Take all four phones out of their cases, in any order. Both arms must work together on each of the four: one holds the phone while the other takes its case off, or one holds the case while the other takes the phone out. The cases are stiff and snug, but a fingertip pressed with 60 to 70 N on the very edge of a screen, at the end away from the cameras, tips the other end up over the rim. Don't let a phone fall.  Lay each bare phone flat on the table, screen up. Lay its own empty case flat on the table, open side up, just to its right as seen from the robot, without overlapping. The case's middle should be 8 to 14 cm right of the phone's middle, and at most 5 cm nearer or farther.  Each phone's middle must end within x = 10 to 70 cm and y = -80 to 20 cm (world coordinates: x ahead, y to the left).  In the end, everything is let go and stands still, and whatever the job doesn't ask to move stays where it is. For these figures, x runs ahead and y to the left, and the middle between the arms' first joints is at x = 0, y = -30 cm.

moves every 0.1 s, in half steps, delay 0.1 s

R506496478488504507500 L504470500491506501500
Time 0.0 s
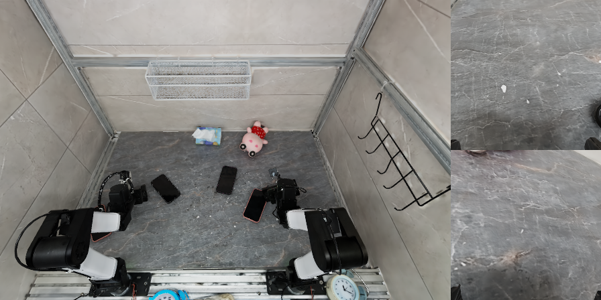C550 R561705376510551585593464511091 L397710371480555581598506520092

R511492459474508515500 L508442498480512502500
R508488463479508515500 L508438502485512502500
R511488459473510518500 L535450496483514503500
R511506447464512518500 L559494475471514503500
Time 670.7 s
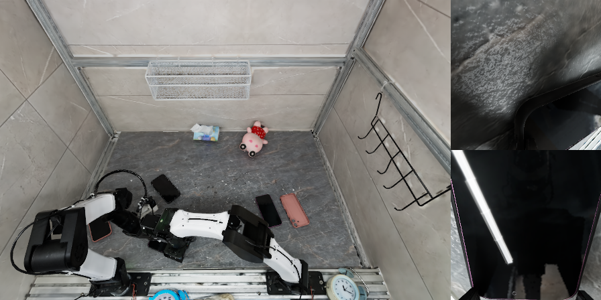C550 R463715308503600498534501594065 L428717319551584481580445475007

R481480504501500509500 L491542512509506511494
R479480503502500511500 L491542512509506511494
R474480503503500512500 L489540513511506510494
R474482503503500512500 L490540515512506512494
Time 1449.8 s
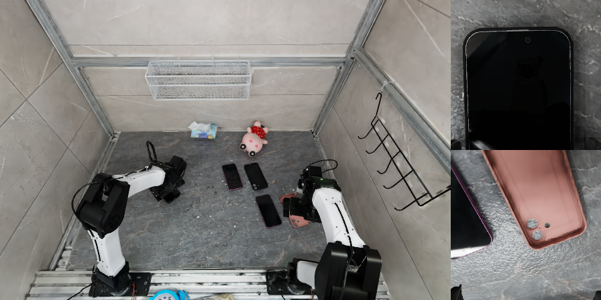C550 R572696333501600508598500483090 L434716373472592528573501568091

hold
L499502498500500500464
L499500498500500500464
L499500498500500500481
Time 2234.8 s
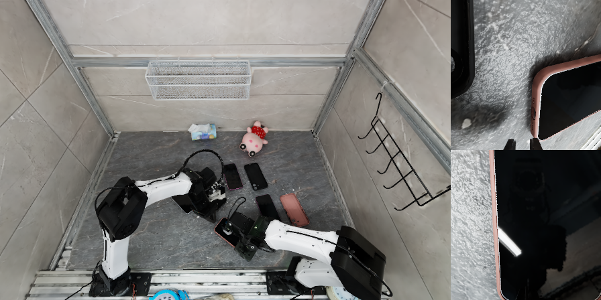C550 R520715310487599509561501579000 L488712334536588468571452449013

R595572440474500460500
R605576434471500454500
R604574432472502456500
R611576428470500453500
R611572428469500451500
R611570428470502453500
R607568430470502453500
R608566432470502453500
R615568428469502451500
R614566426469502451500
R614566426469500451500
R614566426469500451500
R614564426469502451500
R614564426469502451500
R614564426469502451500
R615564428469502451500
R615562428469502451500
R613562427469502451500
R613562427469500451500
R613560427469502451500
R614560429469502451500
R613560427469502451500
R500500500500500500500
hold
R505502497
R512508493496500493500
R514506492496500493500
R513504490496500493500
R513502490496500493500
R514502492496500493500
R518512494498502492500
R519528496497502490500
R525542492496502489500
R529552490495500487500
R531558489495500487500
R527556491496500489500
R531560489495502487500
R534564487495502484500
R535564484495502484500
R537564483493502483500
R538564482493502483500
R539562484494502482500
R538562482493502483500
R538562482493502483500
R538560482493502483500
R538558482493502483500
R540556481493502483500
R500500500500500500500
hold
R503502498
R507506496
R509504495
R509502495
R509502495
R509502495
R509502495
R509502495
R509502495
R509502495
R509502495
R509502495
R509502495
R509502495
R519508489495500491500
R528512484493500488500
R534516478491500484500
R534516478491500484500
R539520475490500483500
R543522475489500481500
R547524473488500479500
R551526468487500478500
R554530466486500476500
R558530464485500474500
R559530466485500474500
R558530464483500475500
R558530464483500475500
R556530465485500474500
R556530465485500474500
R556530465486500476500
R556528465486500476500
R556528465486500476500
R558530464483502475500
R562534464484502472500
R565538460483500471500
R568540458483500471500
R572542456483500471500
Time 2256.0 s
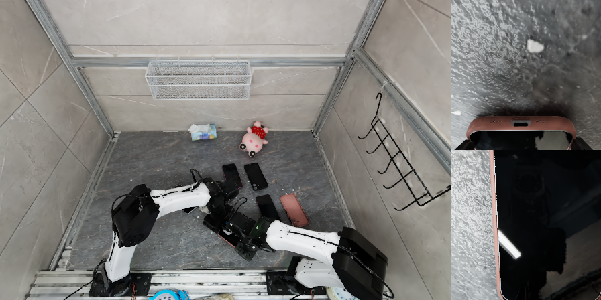C550 R520715310486599510561501579000 L499714330517597485560502580073

R523524489496502489500 L501488497
R523524489496502489500 L504490502
R523524489496502489500 L507490508
R524524490496502489500 L508492509
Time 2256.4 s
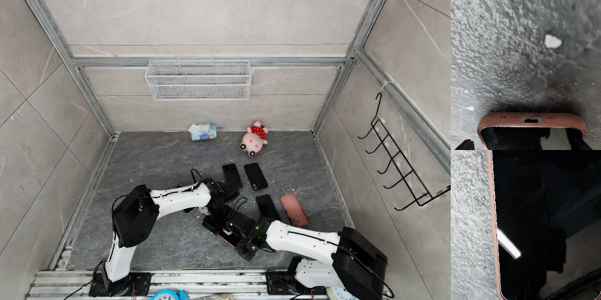C550 R520715310486599510561501579000 L498713328516597482560505580073

R524524490496502489500 L508492509
R523524489496502489500 L505492509
R523524489496502489500 L507492508
R523524489496502489500 L506494506
R524524490496502489500 L505498504
R524524490496502489500 L502500503
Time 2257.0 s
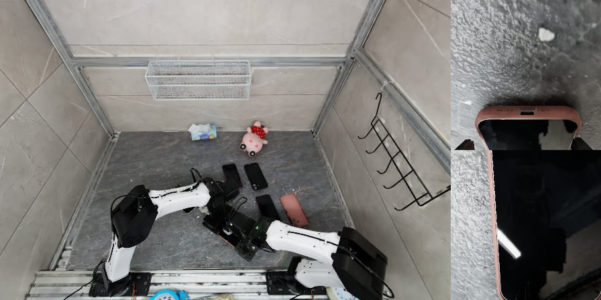C550 R520715310486599510561501579000 L499712329518597484560503580073

R523524489496502489500
R523524489496502489500
R523524489496502489500 L500508500
R524524490496502489500 L499514498
R523524489496502489500 L499520498
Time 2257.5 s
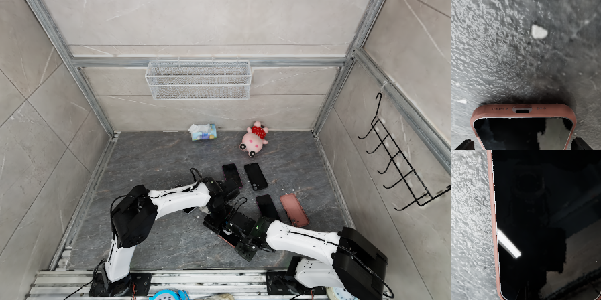C550 R520715310486599510561501579000 L500712329518597484560502580073

R523524489496502489500 L496524498
R523524489496502489500 L493528495
R524524490496502489500 L489532493497500506500
R524524490496502489500 L489532493497500506500
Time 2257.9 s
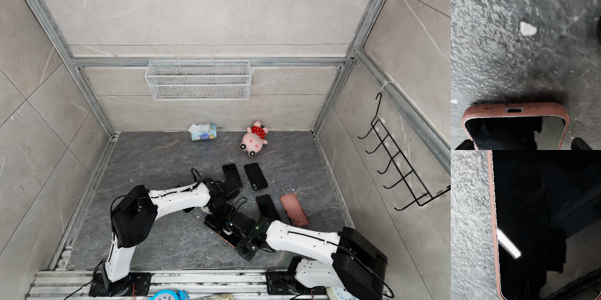C550 R520715310486599510561501579000 L501712330520597485560500580073

R523524489496502489500 L486528492495500507500
R523524489496502489500 L485530490495500507500
R523524489496502489500 L485530490495500507500
R524524490496502489500 L485528490495500507500
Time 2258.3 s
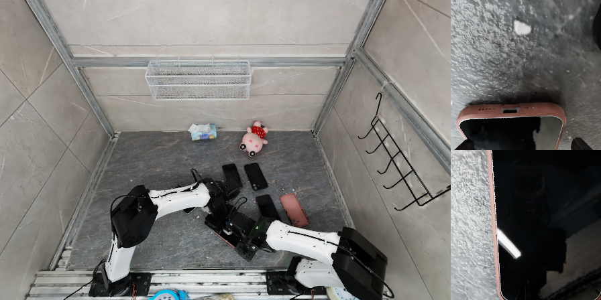C550 R520715310486599510561501579000 L501713330521597486560499580073

R524524490496502489500 L485528490495500507500
R523524489496502489500 L488524491495500507500
R523524489496502489500 L491520493497500506500
R523524489496502489500 L494516497496500505500
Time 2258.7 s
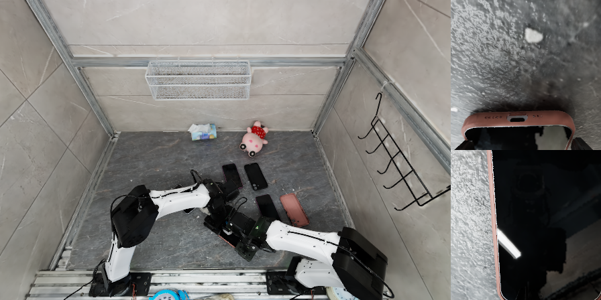C550 R520715310486599510561501579000 L500714329520597485560500580072

R524524490496502489500 L494516497
R523524489496502489500 L494514497
R523524489496502489500 L494514497
R523524489496502489500 L494512497
R524524490496502489500 L495504496
R526524489496502489500 L495496496
R523524489496502489500 L495490496
R523524489496502489500 L495484496
R523524489496502489500 L493484495
R524524490496502489500 L493484492
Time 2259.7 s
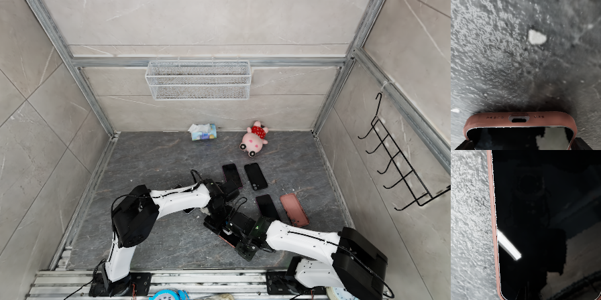C550 R520715310486599510561501579000 L500714329519597484560501580072

R525524488496502489500 L493486492
R523524489496502489500 L494486494
R523524489496502489500 L493486495
R526524489495502487500 L493486495
R526524489496502489500 L493486495
R523524489496502489500 L493486495
R523524489496502489500 L495486496
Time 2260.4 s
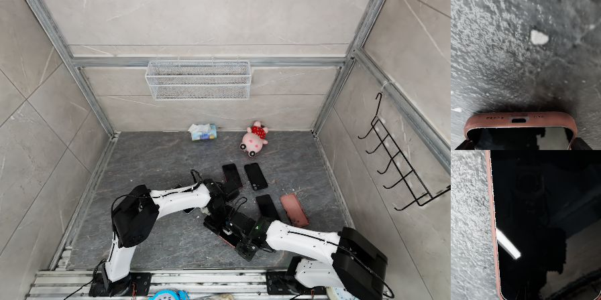C550 R520715310486599510561501579000 L499714329518597484560502580072

R525524488496502489500 L496488498
R525524488496502489500 L499490498
R525524488495502487500 L501490502
R525524488495502487500 L504490502
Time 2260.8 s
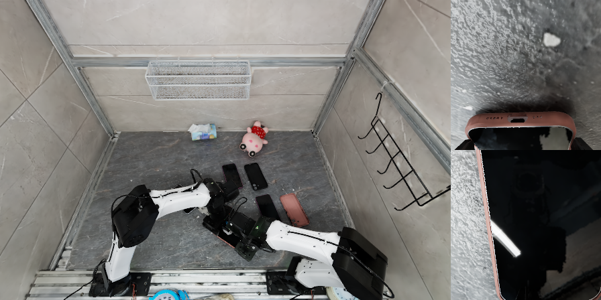C550 R520715310486599510561501579000 L498714328516597483560504580072

R526524489495502487500 L504492502
R526524489495502487500 L506492503
R525524488495502487500 L507492505
R525524488496502489500 L509496507
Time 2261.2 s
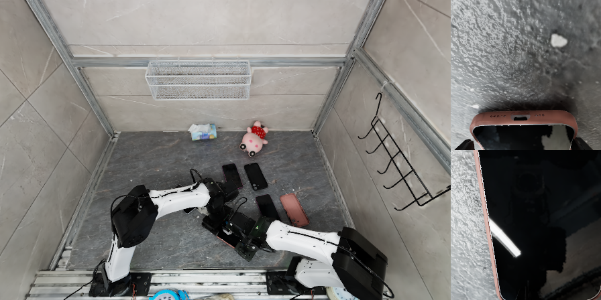C550 R520715310486599510561501579000 L498713328516597482560505580072

R525524488496502489500 L510498506
R526524489496502489500 L510498506
R525524488495502487500 L509498507
R525524488495502487500 L507498505
R525524488496502489500 L506498503
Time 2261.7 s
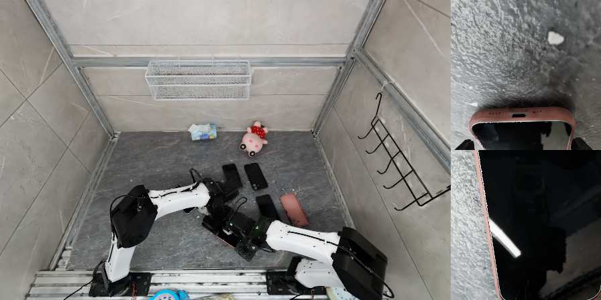C550 R520715310486599510561501579000 L498713328516597483560504580072

R526524489495502487500 L504500502
R526524489495502487500 L502500503
R525524488496502489500
R525524488496502489500
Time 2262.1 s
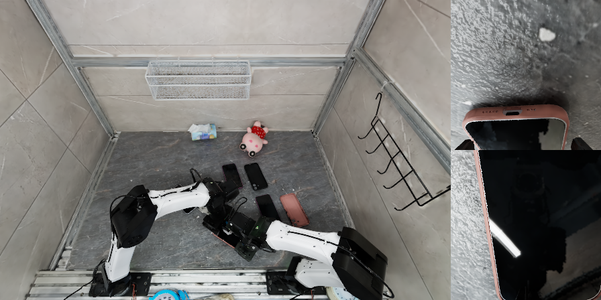C550 R520715310486599510561501579000 L499712328518597483560503580072

R525524488495502487500
R525524488495502487500 L499506498
R525524488496502489500 L499512498
R526524489496502489500 L499518498
R526524489496502489500 L496522498
R525524488495502487500 L494526497
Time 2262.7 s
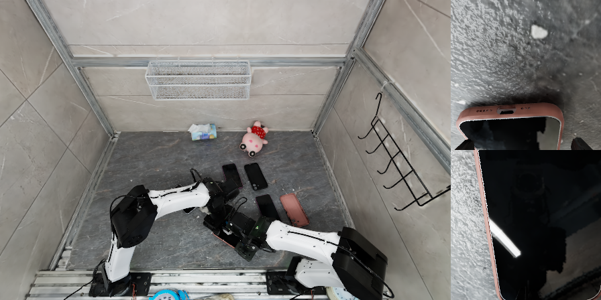C550 R520715310486599510561501579000 L500712329519597484560501580072

R525524488495502487500 L490530494
R525524488496502489500 L488530491497500506500
R526524489496502489500 L487530489497500506500
R525524488496502489500 L485528490497500506500
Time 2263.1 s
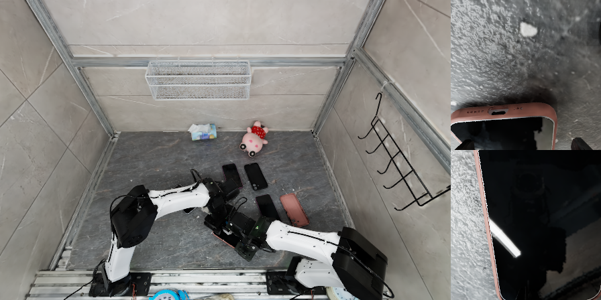C550 R520715310486599510561501579000 L501713330521597485560499580072

R525524488495502487500 L483526491495500507500
R525524488495502487500 L484524493495500507500
R525524488496502489500 L486522492497500506500
R526524489496502489500 L488522491497500506500
